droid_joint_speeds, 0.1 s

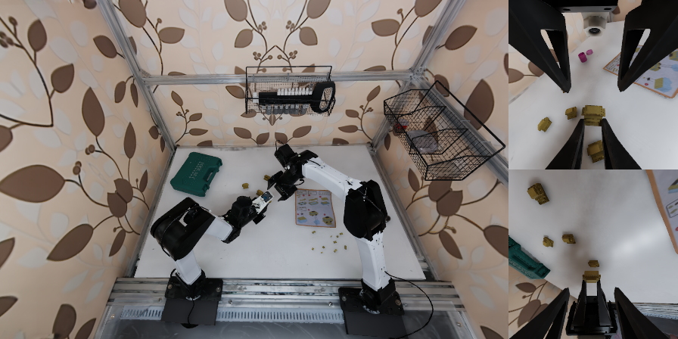R joints 36 124 108 -59 -19 82, 357 23 117, 0 41 -91, -68 -66 -30, 61. L joints -36 98 27 45 0 22, 333 66 80, 73 -53 -44, -67 -67 -32, 24. Camera -135 51 881, 63 7 -78, 7 -100 -4

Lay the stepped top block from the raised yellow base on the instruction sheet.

[0.09, -0.10, -0.16, 0.13, 0.17, 0.06, 0.36, 0.01, 0.01, 0.00, 0.02, -0.01, 0.01, 1.00]
